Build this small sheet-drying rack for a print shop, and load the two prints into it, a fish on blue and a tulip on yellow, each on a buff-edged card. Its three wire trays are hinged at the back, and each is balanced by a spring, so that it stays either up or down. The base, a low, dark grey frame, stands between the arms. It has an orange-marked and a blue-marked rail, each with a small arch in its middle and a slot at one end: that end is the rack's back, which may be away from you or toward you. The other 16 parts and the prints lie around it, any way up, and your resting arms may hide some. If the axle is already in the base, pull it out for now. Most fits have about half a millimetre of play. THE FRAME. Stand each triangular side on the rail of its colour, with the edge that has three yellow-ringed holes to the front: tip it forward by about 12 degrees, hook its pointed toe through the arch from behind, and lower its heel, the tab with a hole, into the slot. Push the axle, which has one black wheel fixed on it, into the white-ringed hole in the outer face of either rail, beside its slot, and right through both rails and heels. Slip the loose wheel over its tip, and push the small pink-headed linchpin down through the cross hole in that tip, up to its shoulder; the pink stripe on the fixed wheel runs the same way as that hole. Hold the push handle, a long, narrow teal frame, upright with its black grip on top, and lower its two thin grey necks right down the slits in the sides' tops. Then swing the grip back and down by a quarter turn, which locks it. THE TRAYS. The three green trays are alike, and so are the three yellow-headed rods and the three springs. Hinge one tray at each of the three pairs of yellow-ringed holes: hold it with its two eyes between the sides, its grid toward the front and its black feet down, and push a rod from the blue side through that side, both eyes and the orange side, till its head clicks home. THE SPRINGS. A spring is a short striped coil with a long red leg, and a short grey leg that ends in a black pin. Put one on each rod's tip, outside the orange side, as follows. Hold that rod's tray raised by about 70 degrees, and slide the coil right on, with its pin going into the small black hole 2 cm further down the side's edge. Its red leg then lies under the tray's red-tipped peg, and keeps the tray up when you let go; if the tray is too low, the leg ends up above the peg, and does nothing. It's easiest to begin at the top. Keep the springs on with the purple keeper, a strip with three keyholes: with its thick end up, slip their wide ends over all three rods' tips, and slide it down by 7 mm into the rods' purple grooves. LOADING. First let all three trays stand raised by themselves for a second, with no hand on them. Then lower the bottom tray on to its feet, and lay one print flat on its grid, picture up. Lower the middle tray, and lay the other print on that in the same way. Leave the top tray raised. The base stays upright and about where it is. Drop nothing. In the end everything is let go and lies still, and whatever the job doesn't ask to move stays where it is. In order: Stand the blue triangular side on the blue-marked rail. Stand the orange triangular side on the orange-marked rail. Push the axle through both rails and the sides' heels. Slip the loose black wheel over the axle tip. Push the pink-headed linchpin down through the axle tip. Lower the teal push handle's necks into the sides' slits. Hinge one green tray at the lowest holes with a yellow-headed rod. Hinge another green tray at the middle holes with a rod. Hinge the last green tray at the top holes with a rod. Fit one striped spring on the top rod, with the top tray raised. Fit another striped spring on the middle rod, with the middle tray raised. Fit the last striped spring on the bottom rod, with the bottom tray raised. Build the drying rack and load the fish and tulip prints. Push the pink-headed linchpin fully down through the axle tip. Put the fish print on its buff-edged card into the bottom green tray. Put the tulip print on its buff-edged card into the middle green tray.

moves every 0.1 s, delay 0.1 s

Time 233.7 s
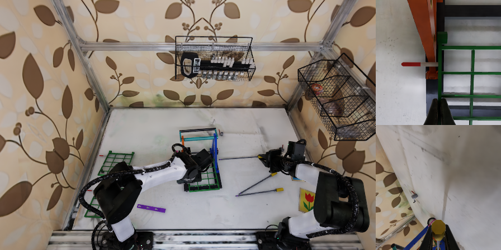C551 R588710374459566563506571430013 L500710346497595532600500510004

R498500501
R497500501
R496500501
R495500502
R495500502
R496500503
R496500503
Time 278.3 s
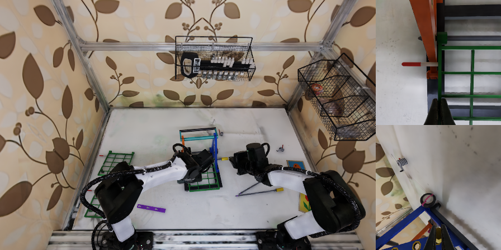C551 R551711371456566562507571429005 L500709346496594533599501510003

R493500501 L500500503
R492498501 L500500503
R491497502 L500500502
R490496502
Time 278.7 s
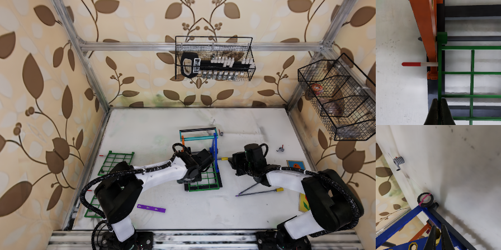C551 R550712371458567562507570429005 L500709347495594533600501510003

R487496502
R486495502
R486494502
R486494502
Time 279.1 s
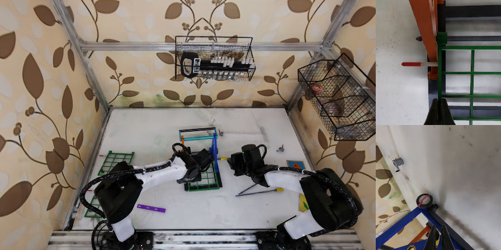C551 R549712371460567562507570429005 L500709347495594533600502510003

R485493501501498502500
R484493501501497502500
R483493501501497502500
R484493501501496503500
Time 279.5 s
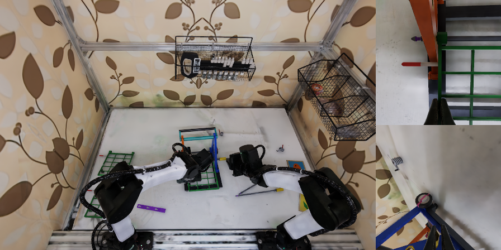C551 R547713371461567563507570429005 L499709347495594533600502510003

R484493501501496503500
R500500500500500500500 L500500500
hold
hold
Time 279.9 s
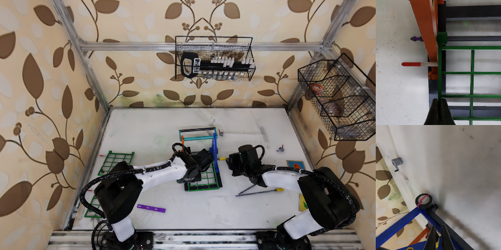C551 R547713371462568563506570429005 L499709347495594533600502510003

hold
R499499499 L502500502503499499497
R501499498499498501500 L504500503506498498497
R500494498500496502500 L504501502507498498497
R500490498501495503500 L504502501507498499497
R500490499501496503500 L503501500505499499497
R501491499501498502500 L501501499502499499497
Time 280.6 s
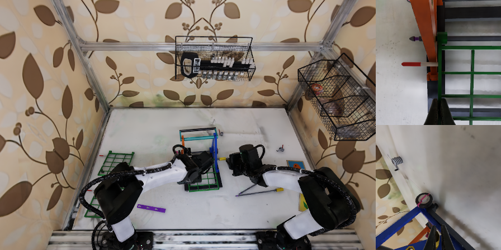C551 R547712371459567562506570429005 L500710347495593537600502510003

R501494499 L501500499501499499514
R501496499 L501500499501499499509
R501496499 L501500499501499499506
R502496499
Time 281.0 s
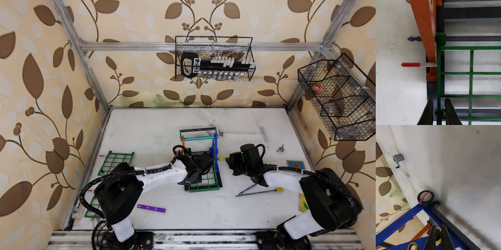C551 R547711371458566562506570429005 L500710347495593537600502509012

R502496499
R502496499
R502498499 L501498501
R502501499 L501498502
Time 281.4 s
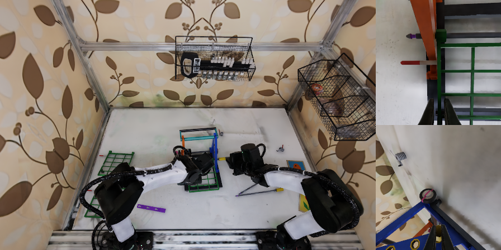C551 R547710371457565562506571430005 L500711346495593536600502509012

R502502500 L501497502
R502501500 L501498502
L500498501
hold
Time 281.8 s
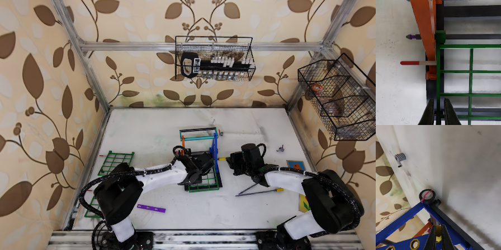C551 R547710371458566562506570429005 L500711346496593537600501510012

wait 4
R497499501
R494498500
R494498501
R493498501
R491497501
R489497502
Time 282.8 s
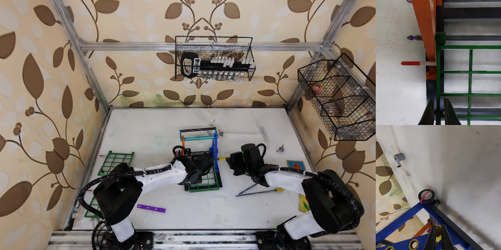C551 R547710370458566562507570429005 L500710346496593537599501510012

R489496503
R488497502
R487499501500500500500
R490501501
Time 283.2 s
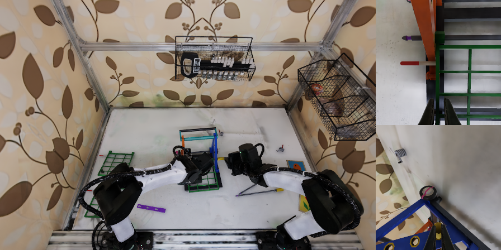C551 R545709370458566563507571430005 L500710346496593537599501510012

R492501501
R492501501
R491501501
R491501501
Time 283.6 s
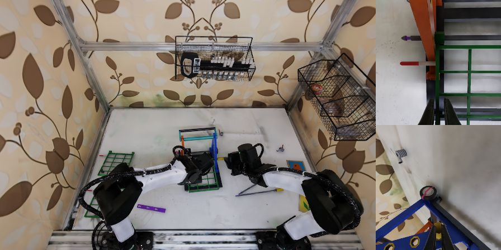C551 R545709370459566563507571430005 L500710346496593537599501510012

R491501501
R492501501
R500500500500500500500
R500500500
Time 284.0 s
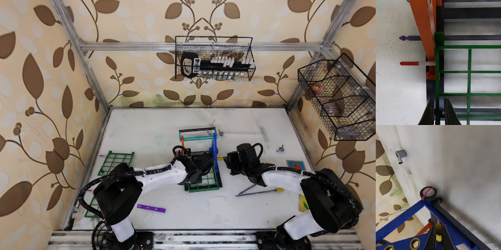C551 R544709371460567563507571430006 L500710346496593537599501510012

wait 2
R499500499
R498500499
R497500499
R496500498
R495500499
R494500499
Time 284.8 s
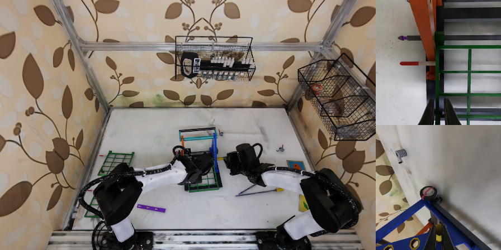C551 R544709371461567564507571430006 L500710346496593537599501510012

R495500499
R495499499
R495499499
R495500499
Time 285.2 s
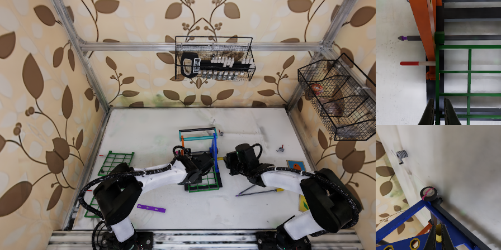C551 R544709371462567564507571430006 L500710346496593538599501510012

R495500499
R495500499
R495500499
R495499499
R495500498
R503503495498496500500 L497494493498500502500
R512507491496493499500 L493487487497501504500
R529511484489492494500 L496473493497503500500
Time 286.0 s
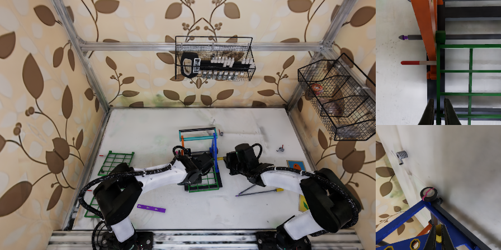C551 R544709371461567563507571430006 L499710345494593536599503510012

R546514477484493489500 L501458504498504494500
R567514469476496483500 L499448526500505488500
R578510466472497479500 L495445543502506483500
R579502459469497481522 L483448552504507485500
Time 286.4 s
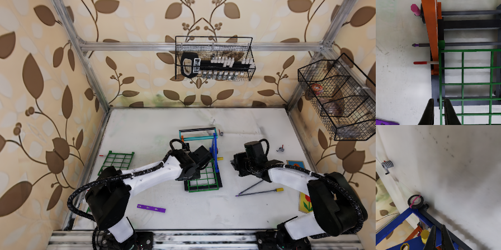C551 R558711367465580549517556419006 L497697351502592538599494509012

R576499450467496484523 L477451552506509487500
R569498440467496489512 L467466548505512493500
R563497435468495493500 L459479546505513498500
R555502430469495499500 L451495541502513502500
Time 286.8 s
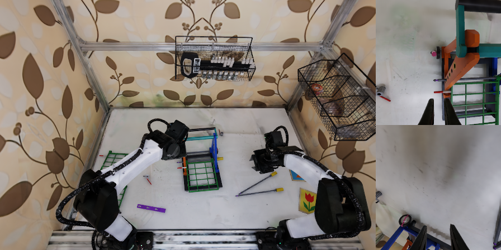C551 R580709360476593527521532408028 L482687367507591541599488508012

R549506428469496503500 L449504539501513504500
R538507430471498507500 L447510536500513504500
R529507433472499509500 L445515534499514504500
R520504444478500510500 L443515529500514503500
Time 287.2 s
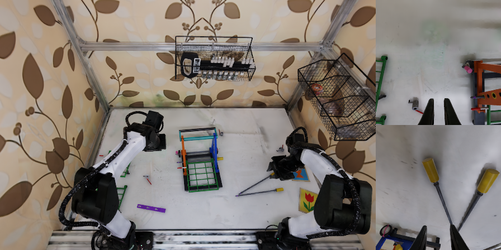C551 R595710347472596506519512403028 L459691375503593537600495505012

R515501454482502509500 L441514525501514502500
R509500468487502506500 L440514520501514501500
R505500478491502503500 L439517515501514501500
R501500482493502502500 L438519509500514501500
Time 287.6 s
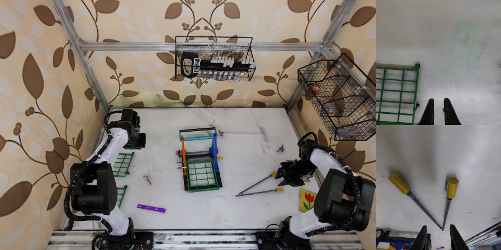C551 R600710341468595499517505402028 L432697378500595533600500499012

R501501482493502501500 L437520505501513501500
R501501481493502501500 L437520499501512500500
R501501481493502501500 L438520495502511499500
R501501482493502501500 L445520491502510498500
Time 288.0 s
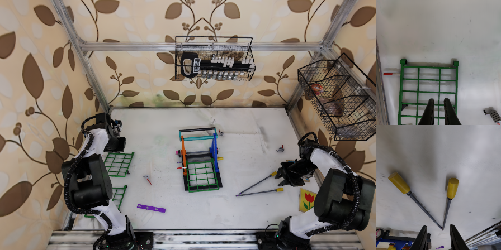C551 R600710341468595499517505402028 L412702375499595530600502496012

R501501481493502501500 L452519490502508498500
R500501482493501501500 L465516492503505497500
R499501484494501501500 L473513494503502496500
R498501488495500501500 L487509500503502496500
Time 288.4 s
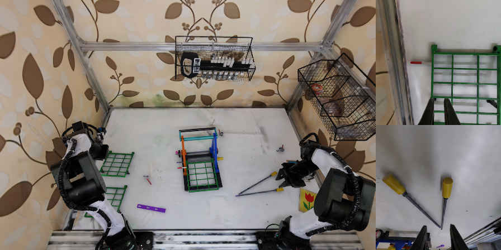C551 R600710338466594496515501401028 L396707368499596528600502496012

R499500493 L496506505503503496500
R500499497 L502504509504503496500
L503503509504503496500
L504503510504503497500
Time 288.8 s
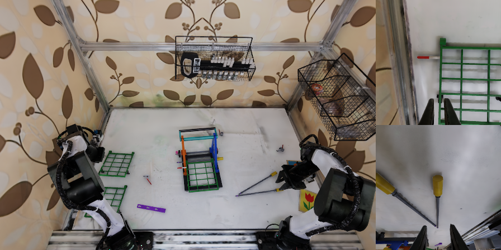C551 R600710336466594493515498401028 L394707367499596528600502496012

L504503510504503497500
L503502508503502497500
L502501506502501498500
L501500504
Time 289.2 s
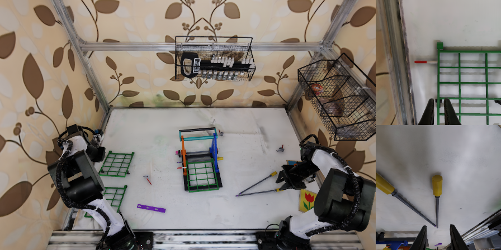C551 R600710336466594493515498401028 L395709369503595530600499494012

L500498503
L499498501
L499498501
L499498500
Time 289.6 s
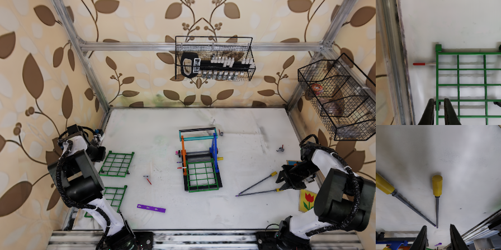C551 R600710336466594493515498401028 L395708369503595531600499494012

L499498500
L498498500
L499499500
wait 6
R511510508504499498500 L497505510503500501500
R522519514507498496500 L495511519506500502500
R525530514506499496500 L495522521505500502500
R521539510503500497500 L497530519503499501500
R506537500498499500500 L503532510500500499500
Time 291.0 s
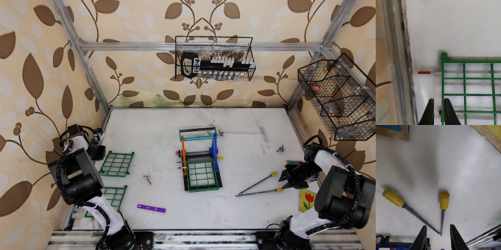C551 R606716339468595499514503401028 L393712374501594535600502494012

R495530494496499502500 L507530501497500498500
R494519495497499502500 L506521497497499498500
R495512497 L505514496498499498500
R497507499 L504510496
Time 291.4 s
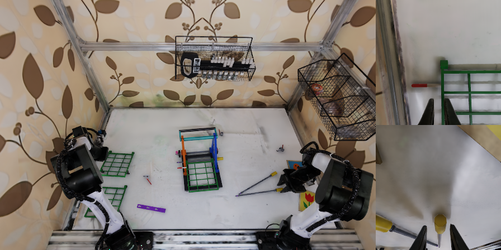C551 R606722338467594497513501401028 L394717376502594534600501493012

R497507498 L504510495
R497506497 L505510495
R496506497 L505510494
R497505497 L504508495
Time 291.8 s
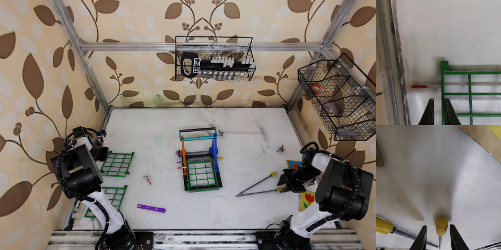C551 R606723338467594496513501401028 L394718375502594534600500493012

R498504498 L502505498
R498502500 L501502500
hold
hold
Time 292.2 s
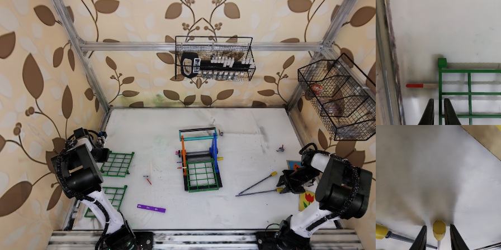C551 R605724338467594495514500401028 L395720375503594533600499494012

hold
hold
hold
R500500499500500500472 L500500499500500500488
R500500499500500500472 L500500499500500500488
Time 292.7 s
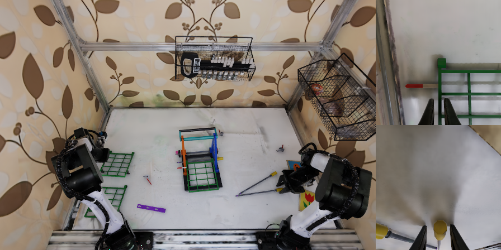C551 R605724338467594495514500401012 L395720375503594533600499494003

R500500499500500500489 L500500499
R500500500500500500488
R500500500500500500488
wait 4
R496489494496502501490 L504493493497499498497
R492479488493503503490 L507486486493498496497
R482465490493504503490 L513472485491495497497
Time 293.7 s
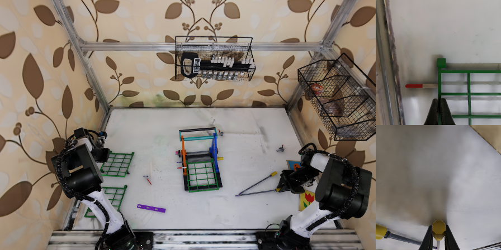C551 R604723336465594492513497401013 L395720375503594533600499494003

R476452497495505501490 L517457486489493497497
R479448523498504500490 L535448493489491501497
R486449543498505501490 L548443501490490505497
R491455560497506502490 L561445498490490507497
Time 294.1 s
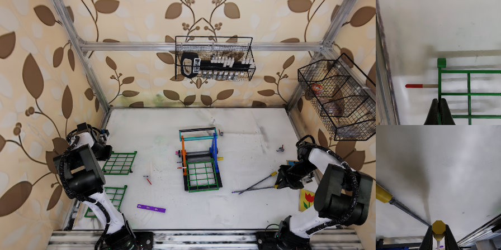C551 R599709342467594492513496401013 L405710373504598521600497499003

R489461563496506503490 L564449492490490508497
R483467561496505504490 L559450482491489510497
R480468560497505504490 L554449476493488511497
R479478554500503503490 L551446470495488513497
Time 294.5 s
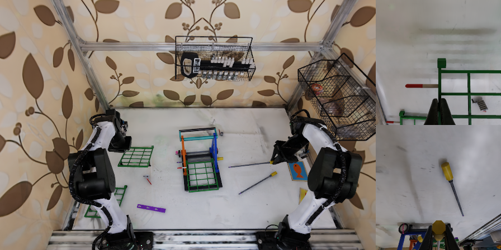C551 R596699367467594493512497401013 L429699373497599512600503500003

R480487549503502502490 L548443467497489514497
R485503527 L544442461500489516497
R491513513501501502490 L539441457503489517497
R496510502500501502490 L538441457509488514497
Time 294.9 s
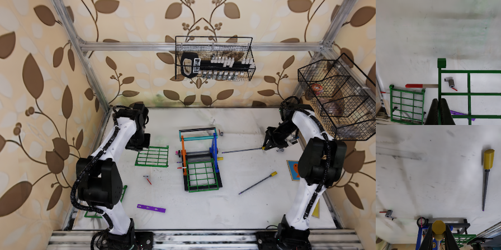C551 R590699378467594495512499401013 L450685365485598511599515502003

R498505499499501501490 L538440462515488512497
R498500501 L551457475522488503497
R498499502 L564474487526488495497
R498499502 L570495491525489488497
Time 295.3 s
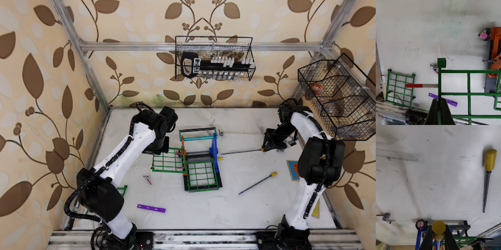C551 R590701378466594494512498401013 L471673355480595525598519507003

R498499502 L573508493523489484497
R498499502 L569512489520491483497
R499499502 L568510487518494482497
R499498502 L549512497515497486497
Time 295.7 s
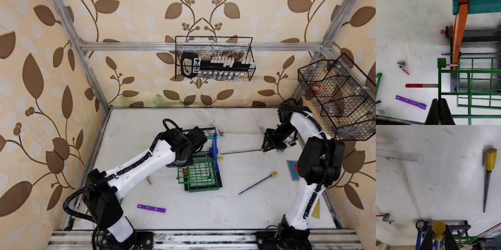C551 R590701377466594494511498401013 L495682347491592537599506509003

R499498502 L532516507511500491497
R500498502 L508516517508498497497
R500498502 L494515521505497502497
L492507519504497503497
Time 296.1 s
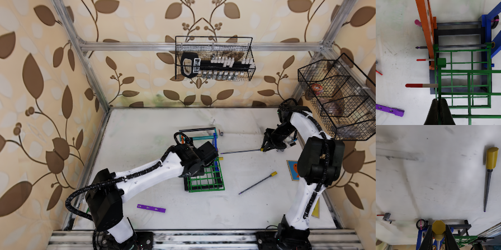C551 R590701378466594494511498401013 L501690346497591540600500508003

L494500515504498502497
L498494511505499501497
L498492509505499501497
L497492508505499502497
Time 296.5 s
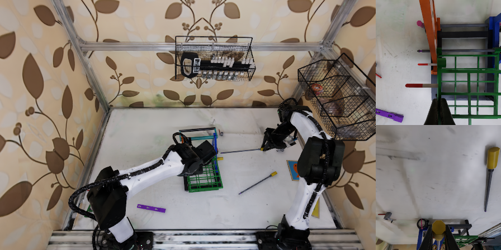C551 R590700378466594495511498401013 L500691348496592540600501510003

L497493508505499502497
L498493507504499501497
L499494506503500501497
L500494504
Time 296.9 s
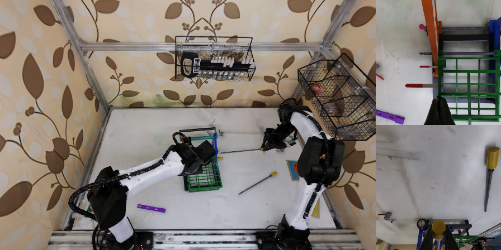C551 R590700378466594495511498401013 L499691349494590542599502510003

L501495504
L501496502
L501497501
hold
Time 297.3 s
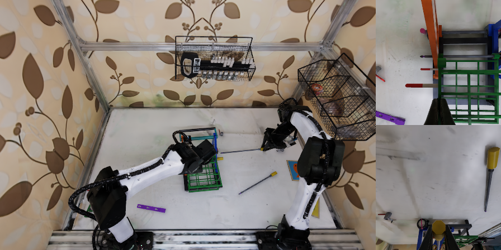C551 R590700378466594495511498401013 L499690350494590544599502510003

hold
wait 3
R499501503501500500490 L502502502500500498497
R498503506502501501490 L504504504501500497497
R496505508 L505509506501500497497
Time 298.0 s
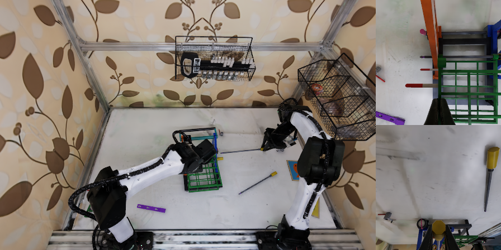C551 R590701378466594494511498401013 L500689351494589544599502510003

R495506511503501501490 L505514507501500496497
R495506510 L502519505
R495505509 L500522503
R497503507 L499521501498500500497
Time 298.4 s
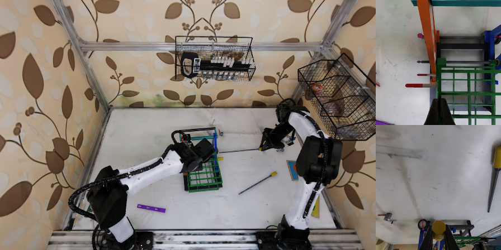C551 R588702380465594495511499401013 L500692353496589546599499511003

R499502504 L499519499
R500502503 L499516498
R500502502 L499513497
R500502502 L501510497
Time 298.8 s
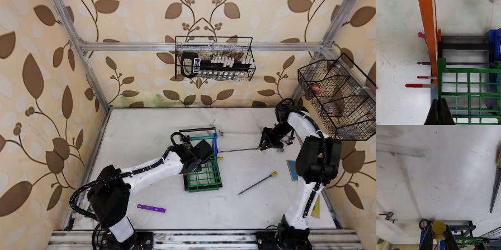C551 R588702380465594496511500401013 L499694354495589546599499512003

R500502502 L501510497
L501510496
L500508496
L501506497
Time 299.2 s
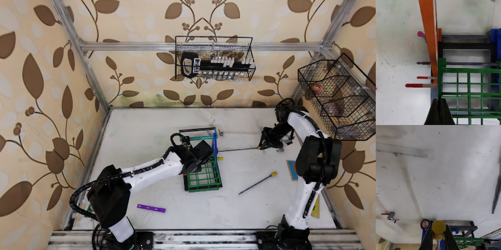C551 R588703381465594497511501401013 L499696353495589546599500511003

L502503498
L502502499
hold
hold
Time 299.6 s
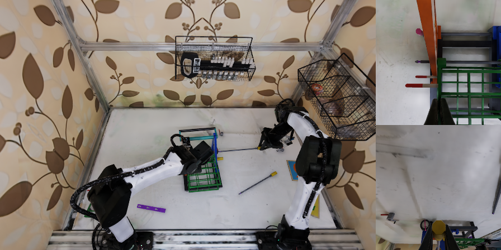C551 R588703381465593497511501401013 L499697353496589545599499511003

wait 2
L500501502
L500501504
L500502505
L499502507
L500502508
